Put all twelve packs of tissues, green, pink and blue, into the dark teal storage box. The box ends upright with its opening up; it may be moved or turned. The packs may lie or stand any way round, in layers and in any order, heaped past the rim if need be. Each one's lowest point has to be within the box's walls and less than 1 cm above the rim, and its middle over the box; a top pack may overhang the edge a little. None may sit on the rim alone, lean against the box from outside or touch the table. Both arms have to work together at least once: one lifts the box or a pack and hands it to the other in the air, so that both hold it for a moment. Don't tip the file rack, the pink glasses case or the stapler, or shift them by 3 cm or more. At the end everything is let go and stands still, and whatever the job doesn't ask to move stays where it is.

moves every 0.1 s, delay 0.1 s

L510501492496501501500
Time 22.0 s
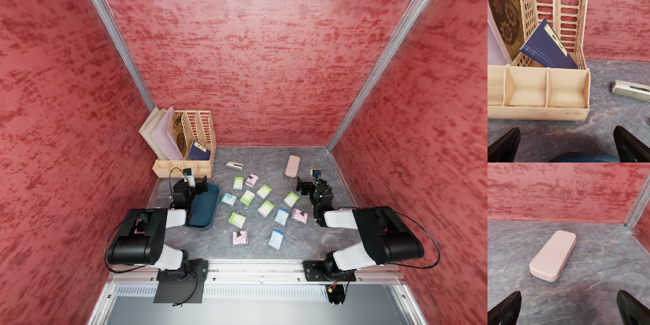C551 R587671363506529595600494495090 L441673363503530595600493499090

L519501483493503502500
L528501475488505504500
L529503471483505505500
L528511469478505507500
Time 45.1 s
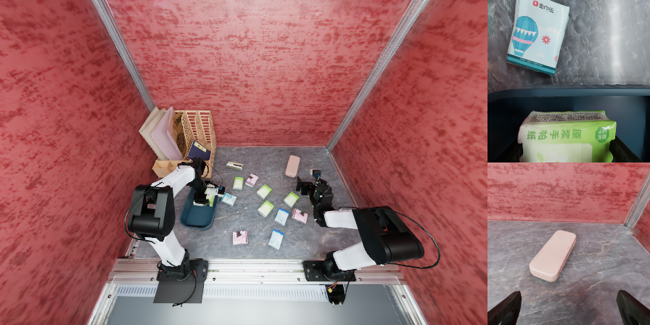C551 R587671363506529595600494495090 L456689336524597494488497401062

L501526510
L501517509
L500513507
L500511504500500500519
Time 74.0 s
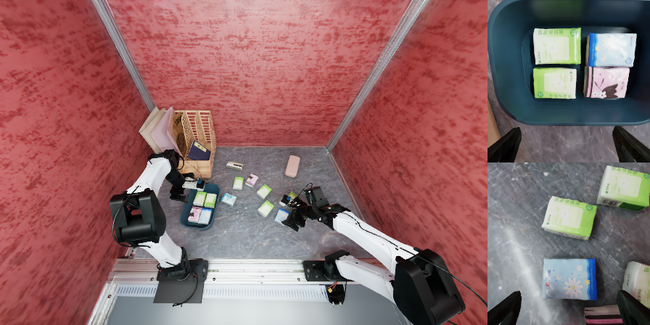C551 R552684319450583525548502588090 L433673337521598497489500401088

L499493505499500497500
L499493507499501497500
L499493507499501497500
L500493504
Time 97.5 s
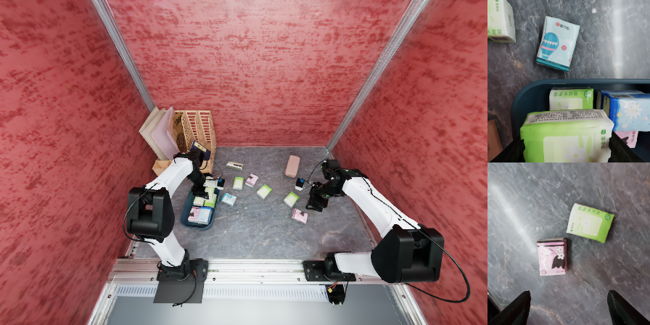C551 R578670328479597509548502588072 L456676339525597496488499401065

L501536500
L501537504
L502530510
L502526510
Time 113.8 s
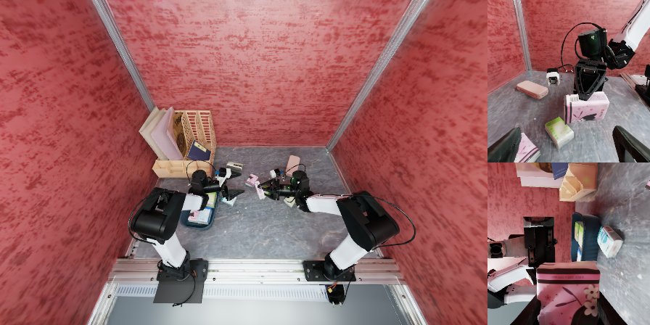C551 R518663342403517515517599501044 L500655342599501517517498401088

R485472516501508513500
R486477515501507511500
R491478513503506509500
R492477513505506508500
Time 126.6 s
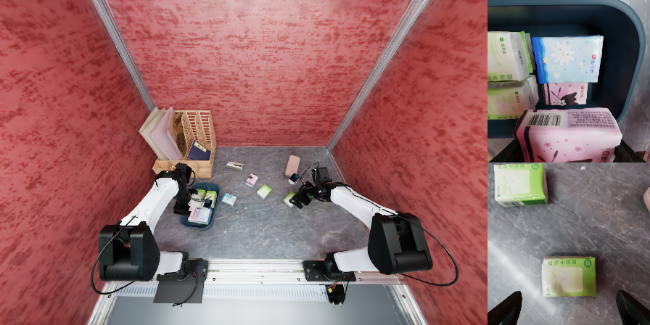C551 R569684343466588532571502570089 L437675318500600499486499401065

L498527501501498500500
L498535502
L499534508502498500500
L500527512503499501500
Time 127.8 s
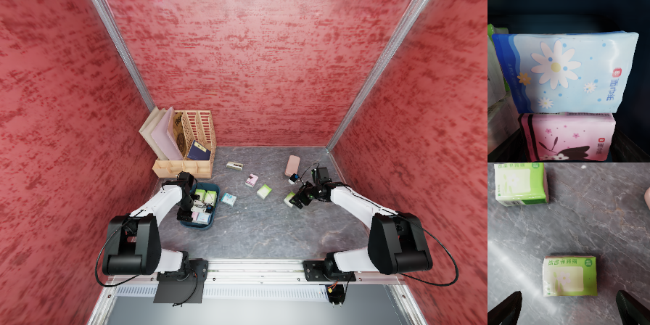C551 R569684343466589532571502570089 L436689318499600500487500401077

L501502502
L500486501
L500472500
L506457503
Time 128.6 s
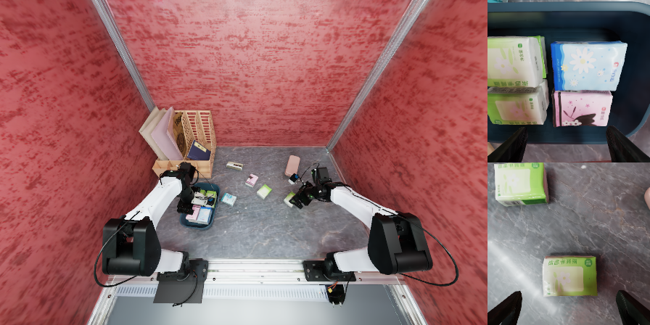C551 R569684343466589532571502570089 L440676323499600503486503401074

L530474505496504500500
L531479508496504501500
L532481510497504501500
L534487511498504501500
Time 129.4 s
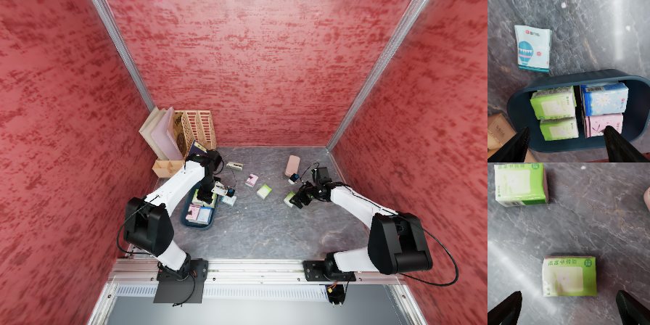C551 R569684343466588532571502570089 L462668331499600499474499404071

L532514517501504500500
L532517519502504499500
L530517519503504499500
L522512516504503498500
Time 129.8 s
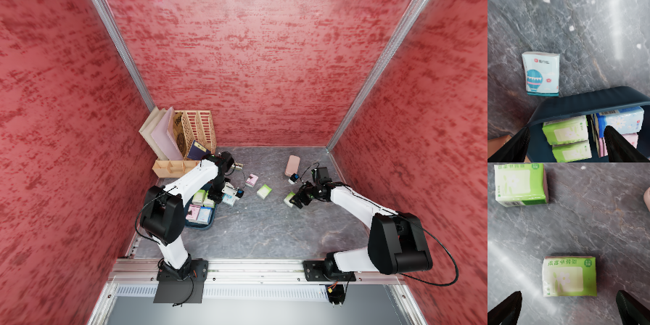C551 R569684343466588532571502570089 L472675334498600496469496405071

L519509514504503498500
L517507514504503498500
L517508512503503499500
L516508511502503499500
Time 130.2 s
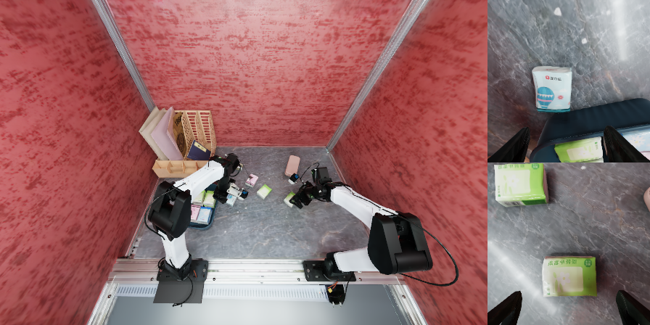C551 R569684343466588532571502570089 L477680337498600498466497406071

L512504510502502499500
L510501509503501499500
L510501509
L510502508
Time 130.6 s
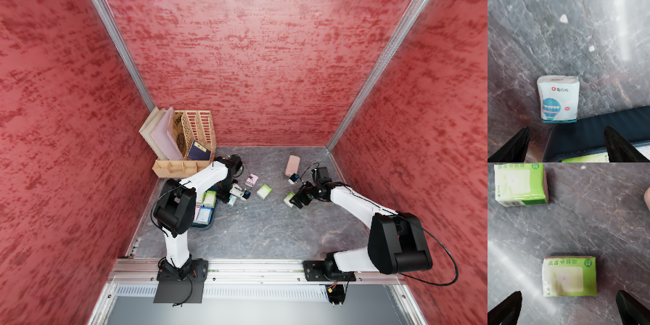C551 R569684343466588532571502570089 L479683338498600498465497407071

L511503508
L510503508
L509501508
L507498507
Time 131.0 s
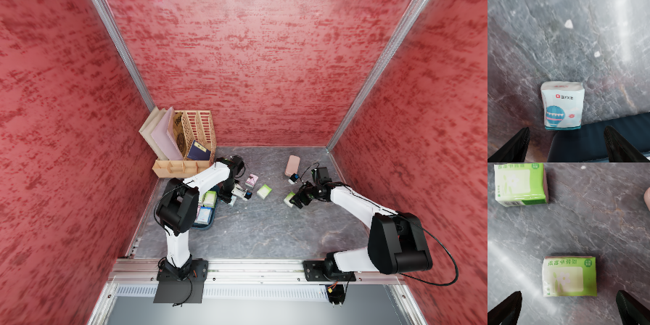C551 R569684343466588532571502570089 L481685339498600498465498407071

L505497506
L505496506
L505496505
L504496505
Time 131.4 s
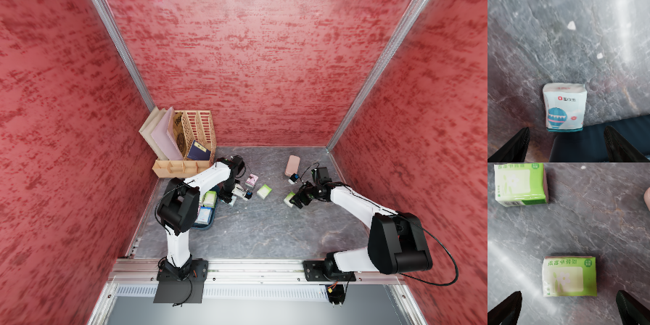C551 R569684343466588532571502570089 L482685339498600499465498406071

L503497504
L502499502
hold
hold
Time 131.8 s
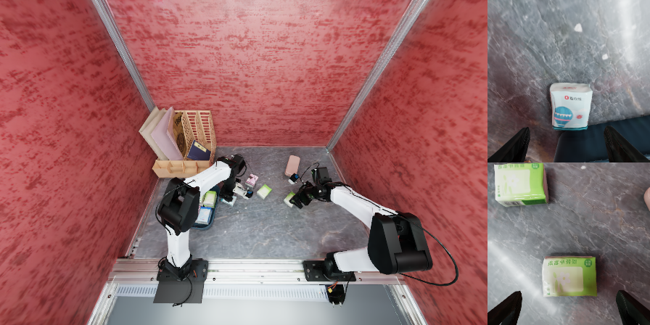C551 R569684343466588532571502570089 L483684341499600500464500407071

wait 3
L500511497499502500500
L500523495
L500533495
L499538494
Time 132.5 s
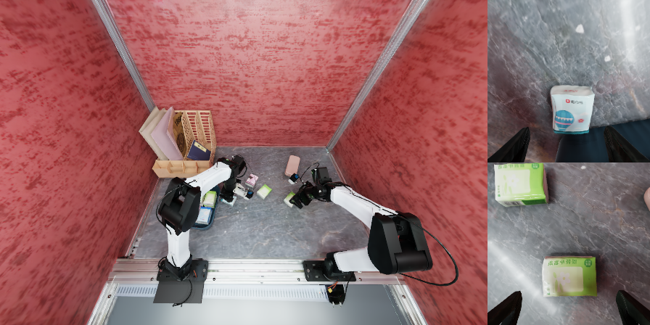C551 R569684343466588532571502570089 L483687340499600500464500407071

L500533498
L501526501
L502517502502502499495
L501511500501502499495
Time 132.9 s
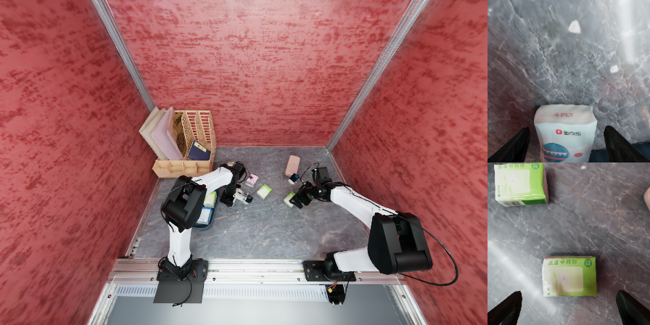C551 R569684343466588532571502570089 L483696339498600499464498407070

L500508498500502499494
L498506497499502500494
L498506496499502500494
L497506495499501500494
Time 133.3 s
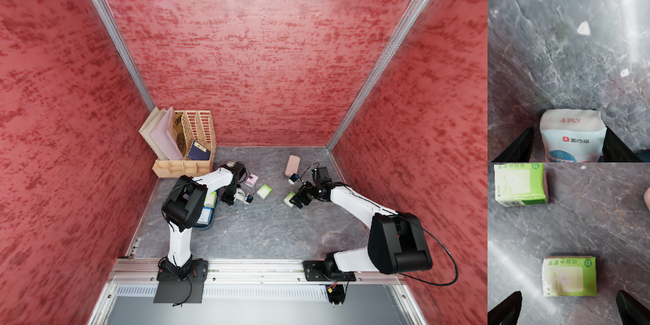C551 R569684343466588532571502570089 L483697340499600501463500407062

L497506495499501500494
L498504496499501500494
L500501499499501500494
L500500500500500500494
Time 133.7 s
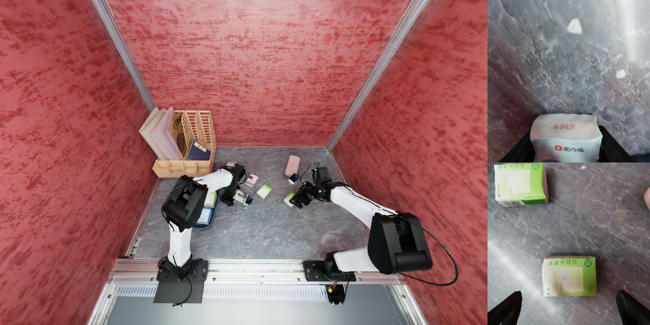C551 R569684343466588532571502570089 L482698339498600500462499407054

L505486501500500500494
L510472503500500500494
L515458505500492500494
L518451505500485500494
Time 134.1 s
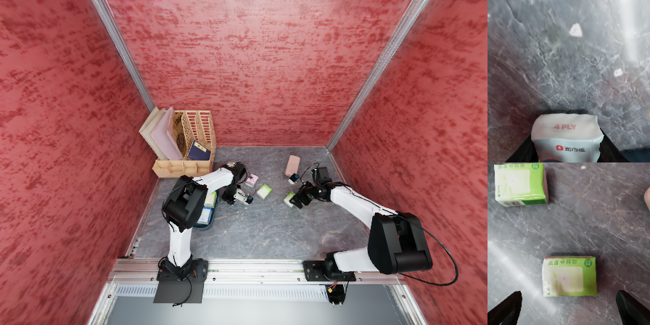C551 R569684343466588532571502570089 L484695340499600500462500408046

L513456500498477500494
L507463495496473501495
L497469490495470502495
L492471489495469502507
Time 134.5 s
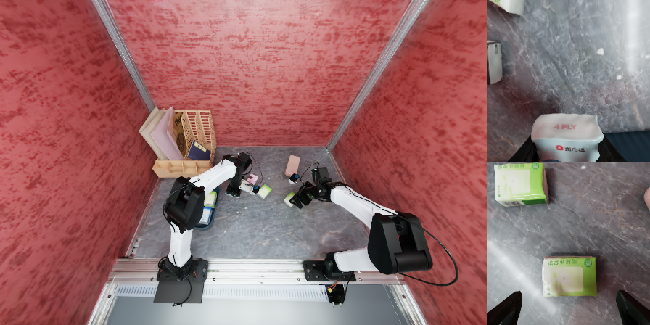C551 R569684343466588532571502570089 L490681343501600503478503402045

L484476486496469501500
L477478486498469501500
L472480486500469500500
L467481486501468499500
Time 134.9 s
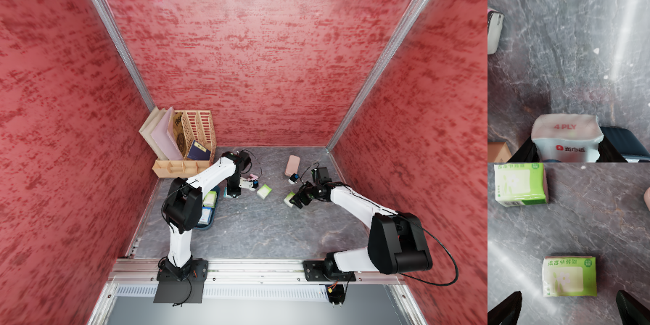C551 R569684343466588532571502570089 L487677340498600499505499400045

L467485487501468499500
L468488488501469499500
L470490489502469499500
L471490490503469498500
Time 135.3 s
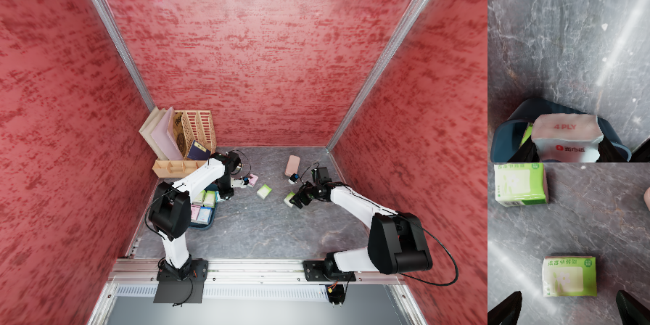C551 R569684343466588532571502570089 L477675335497600497533498406045

L472490492504469498500
L472489493504469498500
L473490493504470498500
L473491492503470498500
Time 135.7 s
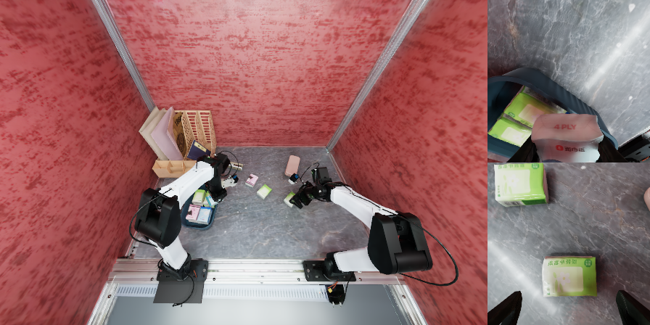C551 R569684343466588532571502570089 L468674331497600496558499419045

L473492491503470499500
L472492492504470499500
L472492491504470499500
L471492492504470499500
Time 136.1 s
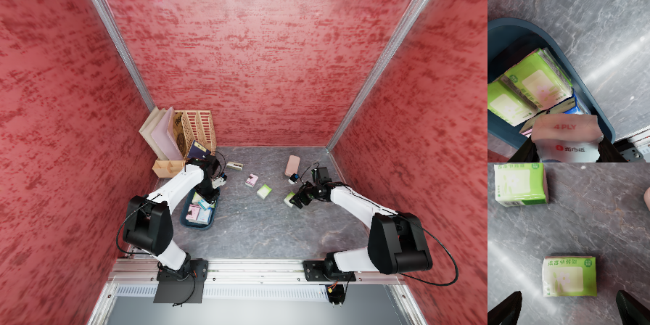C551 R569684343466588532571502570089 L459674328498600496579499438045

L471492492504470499500
L472493492503470499500
L482494494503478499500
L484493495503481499500
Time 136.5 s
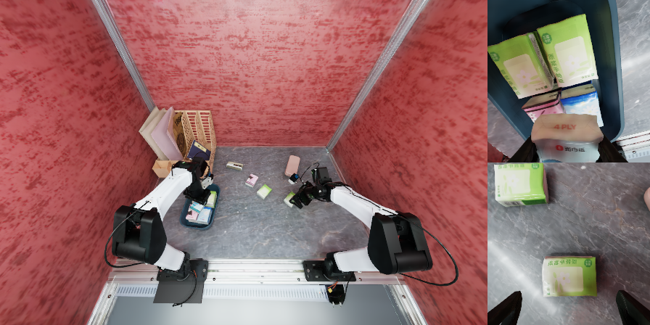C551 R569684343466588532571502570089 L450673326498600497593500462045

L485494495503484500500
L483494494503484500500
L484494495503486500500
L487494496503489500500
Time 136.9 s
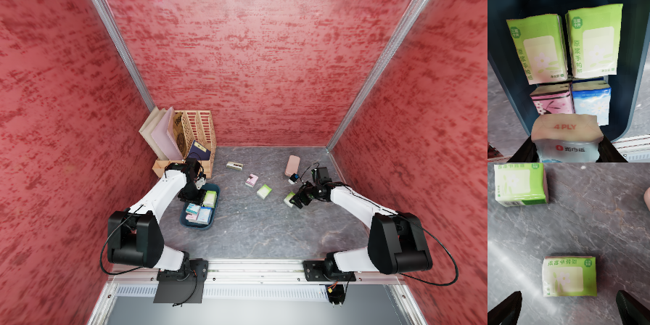C551 R569684343466588532571502570089 L446673324499600497597500476045

L489494497502492500500
L490494496502493500500
L490494496502494500500
L490494495502494500500
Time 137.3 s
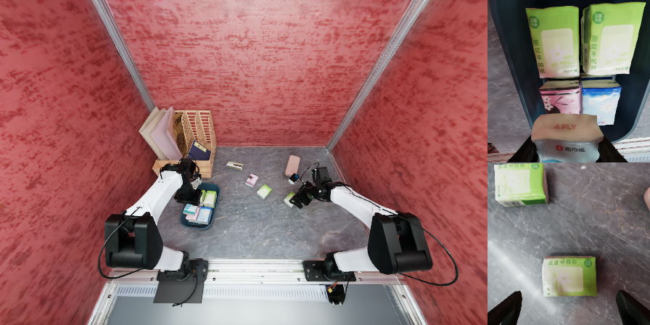C551 R569684343466589532571502570089 L443673324499600497599500483045

L492494496502495500500
L495495496502496500500
L497495497502497500500
L498495497
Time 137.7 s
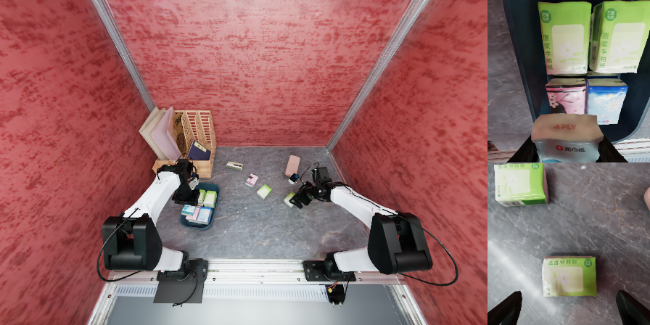C551 R569684343466589532571502570089 L441673323499600497599500486045

L498494498502498500500
L498494498502498500500
L498495499
L499497499
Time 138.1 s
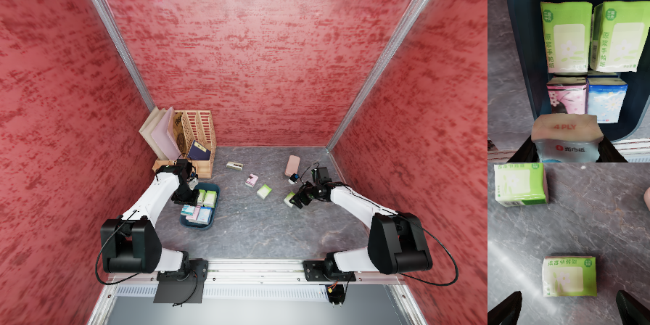C551 R569684343466589532571502570089 L441672323499600499599501486045

hold
hold
hold
hold
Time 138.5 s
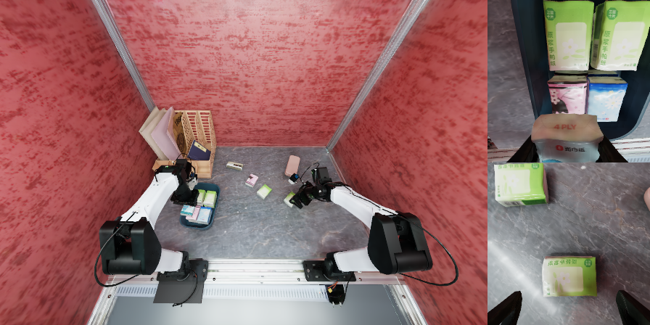C551 R569684343466588532571502570089 L440672322499600498599501488045

hold
R498512502 L499510503
R495523504 L498521505
R494531505 L498529505
R493535503 L499531506
R494529504 L500526507
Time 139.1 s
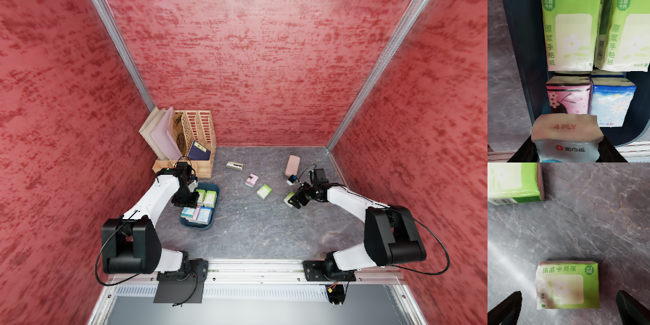C551 R568690344466589531571503570089 L440677321499600497599500488045

R495523505 L500520508
R496514504503500500495 L500514507
R497509502502500500495 L500510506
R498506499501500500494 L500508504501500500514
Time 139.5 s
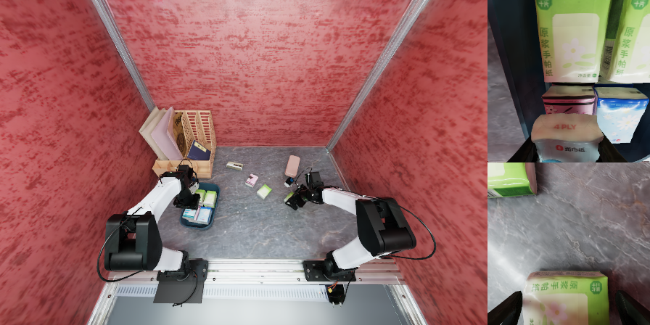C551 R567696346466589532571502570086 L440681322499600498599500488045

R499505497500500499494 L500507503500500500514
R499506495499500499494 L500507502499500500509
R499506495499500499494 L500506502
R500505495499500500494 L500506502
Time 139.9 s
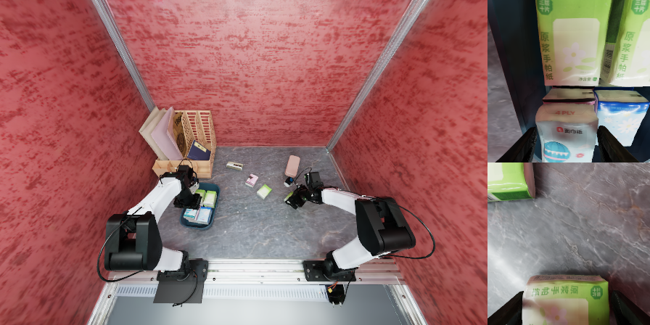C551 R566696347466588533571501570078 L440682323499600499599501488058

R500504497499500500494 L500505501
R500502499500500500494 L500503501
R500501500500500500494
R500500499500500500494
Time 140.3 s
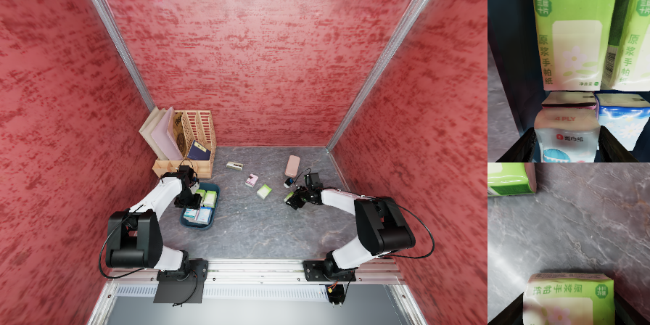C551 R566697346466588532572502570070 L440683323499600498599500488058

R500500499500500500494
R500500499500500500494
R500500500500500500494
R500500499500500500494
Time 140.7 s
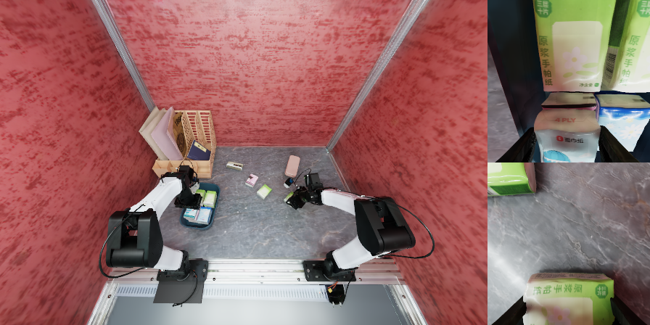C551 R566697346466588533572501570065 L440683323499600498599500488058

R500500499500500500495
R500500499500500500507
L500486499
L500473499
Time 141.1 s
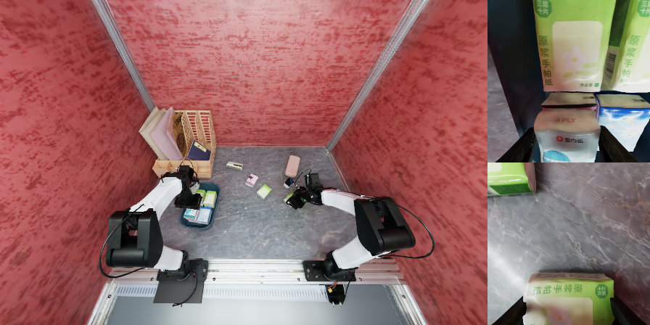C551 R566697346466588533572501570065 L440683323499600498599500488058

L493464494502500500513
L486459489505500500513
L477467478507500500507
L474474474509502499500
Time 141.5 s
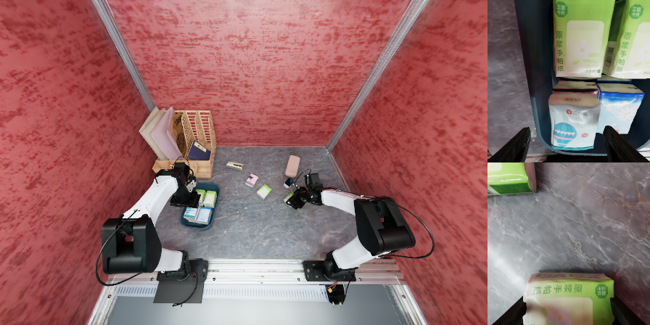C551 R566698346466588533572501570065 L437676322500600500600500491070

R498484500 L473485472509504499500
R496470499 L473493470508505499500
R485462497500498500500 L474496472509507499500
R474460499501497500500 L474496474511507499500
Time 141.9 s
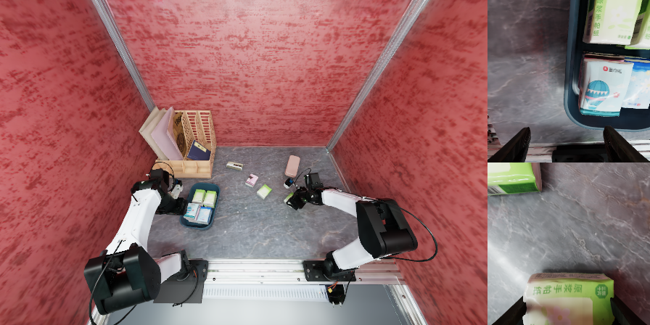C551 R565695344467589531571502570065 L427671312500600509600500496070

R466468496500496500500 L476495477512508500500
R464478492499496500500 L477495480513509500500
R465482492499496500500 L481495486511510500500
R464482494500495500500 L484496489509510500500
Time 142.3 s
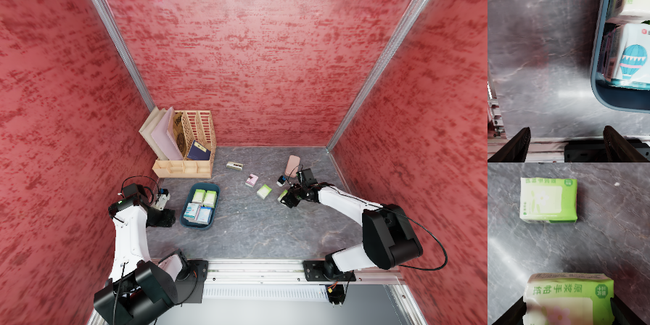C551 R554687342465589529566502575065 L417671303502598518600499498070

R462480497502495501500 L493496497507511501500
R460481498502495501500 L499497501505510501500
R460485498502495501500 L503497504504508501500
R460488498501495500500 L503496504504506501500
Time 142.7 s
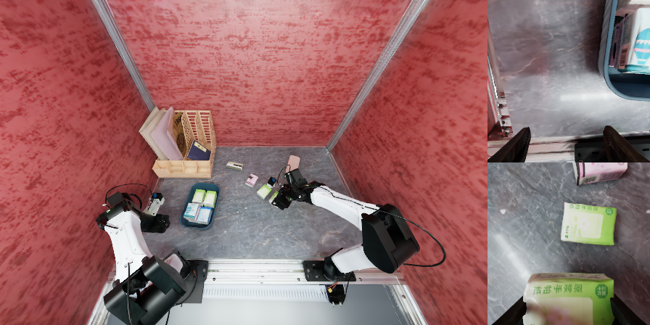C551 R540683338462589526559502581065 L413671300503598521600498493070

R461491498500495500500 L503496503503504501500
R461491498500495500500 L502496503503503501500
R460490498501495500500 L502497503502502501500
R459490498501495500500 L501498502
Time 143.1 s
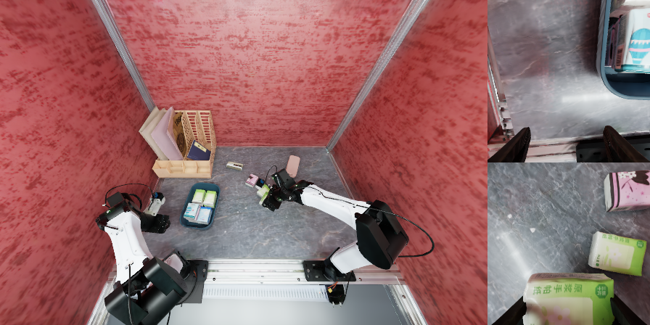C551 R527681336460589522552502585065 L414671300503597523600499490070

R459490497501495500500 L500499502
R459491497500495500500
R459491497500494500500
R459491497500494500500
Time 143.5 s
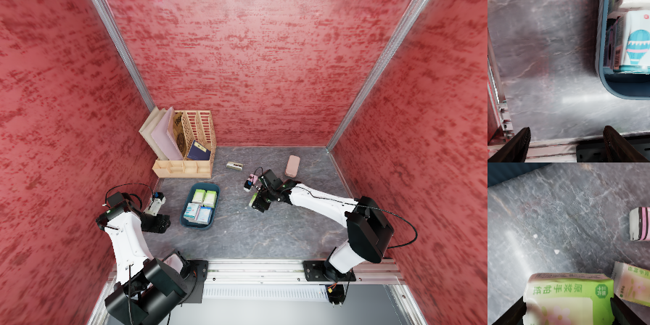C551 R513679333458589519545502589065 L414670300503597524599499490070

R459492496500494500500
R459492496501494500500
R459492496501494500500
R459492496500494500500
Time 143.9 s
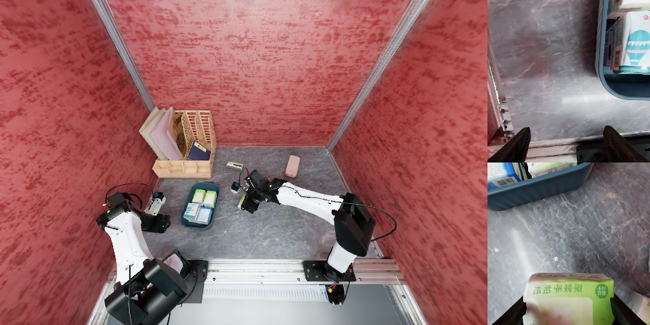C551 R499677330457589516537501593065 L414670300503597524599499489070

R459492495500494500500
R459493495500493500500
R459494494500493499500
R459494494500493499500
